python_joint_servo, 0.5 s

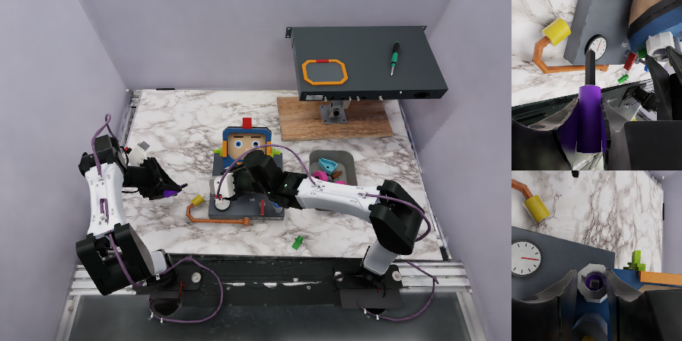R joints 58 97 66 5 -10 -54, 261 123 169, 31 84 -45, 74 9 66, 30. L joints 22 75 62 -70 42 -7, 221 276 175, 34 -57 -75, 33 -68 66, 22. Camera -164 42 956, 49 -1 -87, -1 -100 1
right.servo_j([1.018, 1.701, 1.144, 0.086, -0.174, -0.945])
right.gripper.move(0.030)
left.servo_j([0.385, 1.301, 1.082, -1.217, 0.729, -0.129])
left.gripper.move(0.022)

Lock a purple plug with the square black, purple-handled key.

right.servo_j([1.068, 1.547, 1.152, -0.065, -0.043, -0.853])
right.gripper.move(0.032)
left.servo_j([0.281, 1.258, 1.159, -1.251, 0.709, -0.277])
left.gripper.move(0.009)
